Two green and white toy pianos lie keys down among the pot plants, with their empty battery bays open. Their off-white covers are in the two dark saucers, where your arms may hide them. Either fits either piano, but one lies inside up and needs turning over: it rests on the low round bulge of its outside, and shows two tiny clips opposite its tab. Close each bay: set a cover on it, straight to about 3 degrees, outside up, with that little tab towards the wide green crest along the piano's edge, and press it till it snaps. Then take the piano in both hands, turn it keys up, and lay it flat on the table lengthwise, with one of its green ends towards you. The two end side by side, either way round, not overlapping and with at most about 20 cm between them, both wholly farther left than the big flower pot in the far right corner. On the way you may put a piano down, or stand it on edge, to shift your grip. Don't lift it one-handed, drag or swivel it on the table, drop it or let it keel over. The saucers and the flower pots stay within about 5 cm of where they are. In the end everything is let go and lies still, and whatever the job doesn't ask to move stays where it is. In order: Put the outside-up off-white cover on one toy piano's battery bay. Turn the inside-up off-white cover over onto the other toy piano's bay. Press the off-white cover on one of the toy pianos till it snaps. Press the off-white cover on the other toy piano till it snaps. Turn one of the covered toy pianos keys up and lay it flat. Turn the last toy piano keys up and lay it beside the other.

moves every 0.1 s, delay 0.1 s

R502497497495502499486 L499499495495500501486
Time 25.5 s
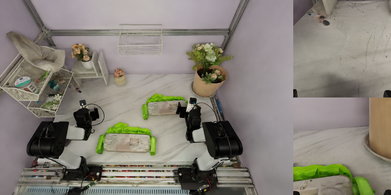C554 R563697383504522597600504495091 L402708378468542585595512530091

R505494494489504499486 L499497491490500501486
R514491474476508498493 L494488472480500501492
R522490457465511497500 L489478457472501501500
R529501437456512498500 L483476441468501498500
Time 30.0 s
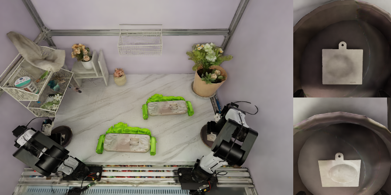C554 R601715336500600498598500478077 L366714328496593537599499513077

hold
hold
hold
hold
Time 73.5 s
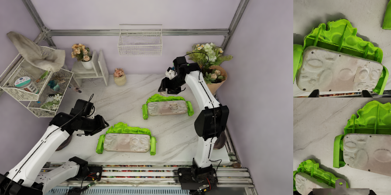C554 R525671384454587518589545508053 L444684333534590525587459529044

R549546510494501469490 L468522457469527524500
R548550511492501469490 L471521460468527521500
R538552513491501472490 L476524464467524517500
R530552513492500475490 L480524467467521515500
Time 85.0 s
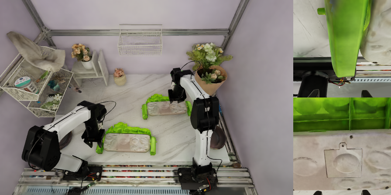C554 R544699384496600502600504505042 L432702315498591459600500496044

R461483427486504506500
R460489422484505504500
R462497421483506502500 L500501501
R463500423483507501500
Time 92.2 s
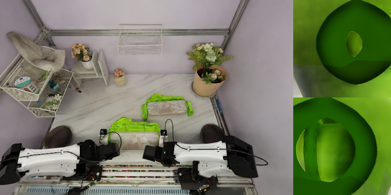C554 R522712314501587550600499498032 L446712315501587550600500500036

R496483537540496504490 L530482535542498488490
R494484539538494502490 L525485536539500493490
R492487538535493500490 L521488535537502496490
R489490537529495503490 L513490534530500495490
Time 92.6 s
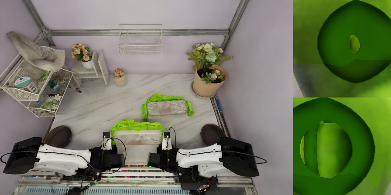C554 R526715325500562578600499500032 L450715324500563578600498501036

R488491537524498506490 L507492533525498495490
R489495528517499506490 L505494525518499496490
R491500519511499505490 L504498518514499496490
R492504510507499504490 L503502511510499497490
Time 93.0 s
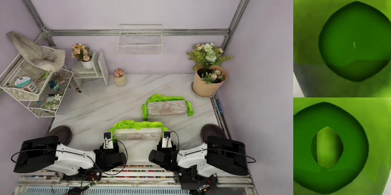C554 R526717332499549587600499502032 L450718330500550586600498502036

R494508506504500503490 L502505507507499498490
R496510503502500502490 L499506505505500501490
R499510502501500499490 L495506504504500504490
R500506502 L496504503502500503490
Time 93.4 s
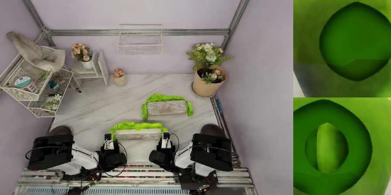C554 R526722333498546589600499502032 L450721332500546589600498501036

R500503501 L497503501
L498502500
R501501501499499497490 L498502500
L497502500
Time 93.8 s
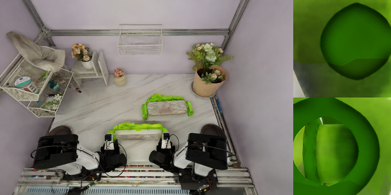C554 R526722334498545589600500502032 L450722332499543590600499501036

L497502500
R500501500499499497490 L498502500
R500501500499499497490 L498502500
L498502500
L498502500
L498502500
L499502500
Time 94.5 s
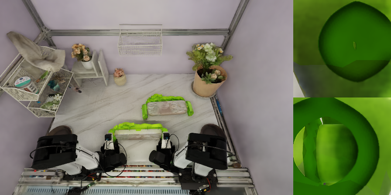C554 R526722334498545589600500502032 L450722332499544590600499501036

L499502499
L499502499
L499502499
L499502499
L499502499
L499502500
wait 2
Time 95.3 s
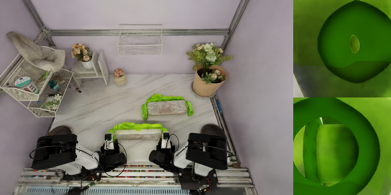C554 R526722334498545589600500502032 L450722332499544590600499501036

R500500500500500499508 L499500500500500500504
R500499500500500500500 L500500500
R501499500500500500514 L500500500500500500514
R501499500500501502511 L500499500500500500508
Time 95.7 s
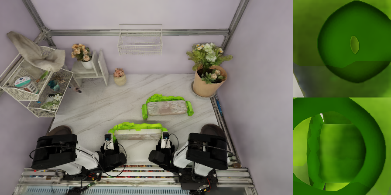C554 R526722334500545589600495503037 L449722332500545589600499501039

R500499500500501505506 L501498500
R497500499499502509500 L501497500
R497495491499502511500 L501492493
R497491484499502511500 L502487485
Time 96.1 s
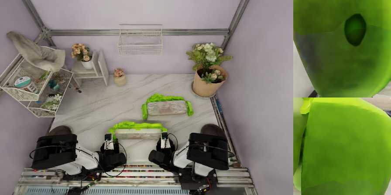C554 R527722334501545589599490504044 L449722332499546589600500501044

R500486479500503509500 L500482479501500500500
R502483479501506509500 L498478479502498499500
R513480480501508503500 L484477477496497513500
R525478481502508497500 L471476474489498527500
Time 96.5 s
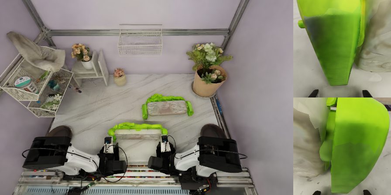C554 R525719326497550587599490508044 L450719324500550587600503498044

R527471483499504487517 L474467473481502534517
R524465484496499479517 L480459472476505536517
R514459487491495476509 L490453474470511531510
R508459488486492475500 L497452474465516528500
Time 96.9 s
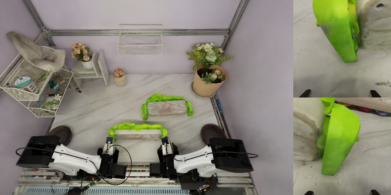C554 R529709320504554584595473513060 L448709315488568572596526492060

R505461492482489474500 L500453478462523522500
R503463494478486473500 L503455482461528517500
R500465498475483472500 L506457488462536509500
R496467500473479472500 L510457491463542502500
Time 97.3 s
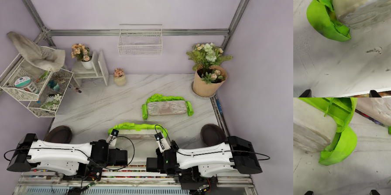C554 R528698318509567574584456530060 L450697311487587547590530469060

R492469503471475474500 L514458498469547493500
R489471504470473475500 L519458503474551485500
R484475506469470477500 L521459511483553478500
R481477508468469480500 L524459517490554471500
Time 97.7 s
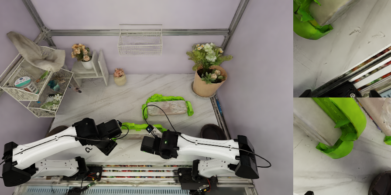C554 R525685321516584551556449565060 L452684314507599512574503432060

R478480511468467485500 L525461526501554466500
R477481513468467489500 L526463532510554463500
R474485515470466495500 L527468540521552462500
R471489516471467498500 L528469547531549461500
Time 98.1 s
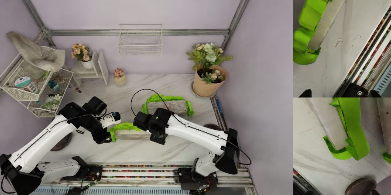C554 R518678327518595527524469592060 L453677323538592498541481411060

R470495521477472503500 L524479548534539465500
R469499526482478506500 L519489546534529470500
R481507519487487505500 L518504528525521479500
R490513511490493503500 L519511513517517485500
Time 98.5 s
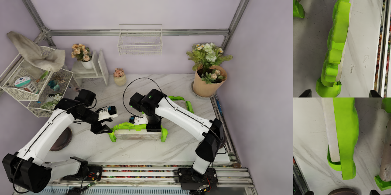C554 R511676335513599511501489599060 L455676333561579502516491402060

R496512502494498502500 L517503508514512490500
R495508501497501503500 L514495508512509493500
R496506502499503502500 L511489510512506494500
R495505503500505502500 L509489509510505495500
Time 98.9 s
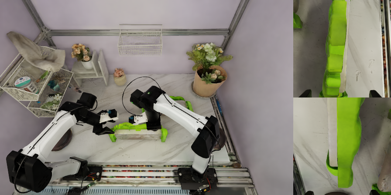C554 R510678335512599505493496600060 L458681334566575501506496400060

R496505504501505502500 L508490508509504495500
R496505504501506502500 L508491508508504496500
R496504504501506502500 L507492507507503497500
R495502504502505502500 L504493505505502498500
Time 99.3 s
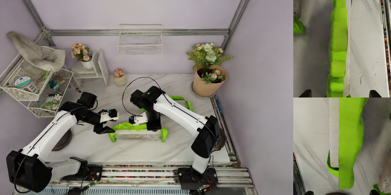C554 R510679336511599504494497600060 L459680335568573503503501400060

R496502503501503501500 L502494504504501498500
R497502502 L501495502
R499501501 L500496502
L499497501
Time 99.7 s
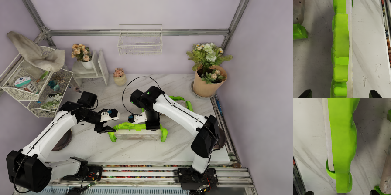C554 R509680336511599504498496600060 L460679336569572504502503400060

L499497501
L500498500
hold
hold
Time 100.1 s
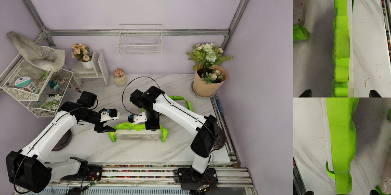C554 R509680336511599504498496600060 L460678336570572505502504400060

hold
hold
R501506501 L505506500
R501514502 L510511501
R502523502 L516519501
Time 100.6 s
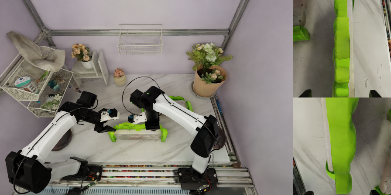C554 R509681336511599504498496600060 L461678336570571505501506400060

R503527503 L518527500498498502500
R500518504502500502500 L512523501497497502496
R498506505503499504500 L505517505498496503500
R499503503502499501485 L499512506499496503486
